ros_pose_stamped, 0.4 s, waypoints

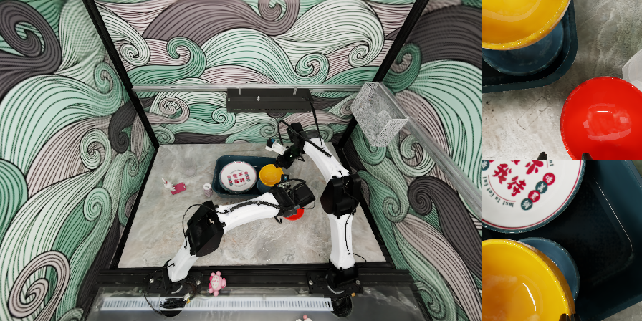R 464 -121 154, 15 43 -89, 84 -53 -11, 3. L 274 -119 137, 55 -13 -82, -15 -99 5, 25. Camera -125 53 884, 65 0 -76, 0 -100 0
right_pose: {position: {x: 0.4638, y: -0.1210, z: 0.1538}, orientation: {x: -0.858, y: -0.458, z: -0.173, w: 0.157}}
right_gripper: {position: 0.0035}
left_pose: {position: {x: 0.2741, y: -0.1191, z: 0.1368}, orientation: {x: 0.952, y: -0.063, z: 0.294, w: 0.046}}
left_gripper: {position: 0.0252}

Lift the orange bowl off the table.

right_pose: {position: {x: 0.4640, y: -0.1187, z: 0.1501}, orientation: {x: -0.858, y: -0.456, z: -0.177, w: 0.156}}
right_gripper: {position: 0.0000}
left_pose: {position: {x: 0.2739, y: -0.1194, z: 0.0897}, orientation: {x: 0.953, y: 0.005, z: 0.300, w: 0.030}}
left_gripper: {position: 0.0261}
